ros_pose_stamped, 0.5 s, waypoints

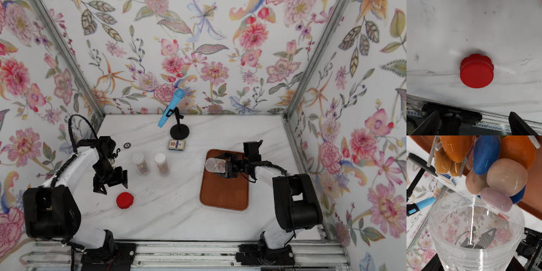R 337 -120 107, 29 84 -46, -88 4 -48, 63. L 220 305 115, -16 -6 -99, 34 -94 0, 81. Camera -130 -66 898, 63 1 -78, 1 -100 -1
right_pose: {position: {x: 0.3365, y: -0.1198, z: 0.1070}, orientation: {x: -0.671, y: 0.527, z: 0.173, w: 0.492}}
right_gripper: {position: 0.0630}
left_pose: {position: {x: 0.2198, y: 0.3047, z: 0.1149}, orientation: {x: 0.981, y: 0.173, z: -0.085, w: 0.014}}
left_gripper: {position: 0.0814}

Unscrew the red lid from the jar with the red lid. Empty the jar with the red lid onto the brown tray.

right_pose: {position: {x: 0.3496, y: -0.1230, z: 0.1244}, orientation: {x: -0.635, y: 0.561, z: 0.200, w: 0.493}}
right_gripper: {position: 0.0521}
left_pose: {position: {x: 0.2210, y: 0.3045, z: 0.1144}, orientation: {x: 0.981, y: 0.177, z: -0.082, w: 0.013}}
left_gripper: {position: 0.0818}
